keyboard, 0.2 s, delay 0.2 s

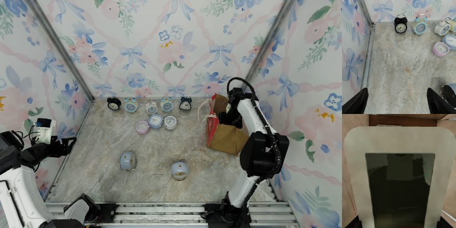R 313 646 434, 6 99 12, 97 -3 -23, 70. L -458 535 291, 6 60 80, 100 0 -7, 81. Camera 796, 0 78 63, 100 0 0

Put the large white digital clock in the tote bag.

R> a1 f14 w1 k1 x20 L> x1
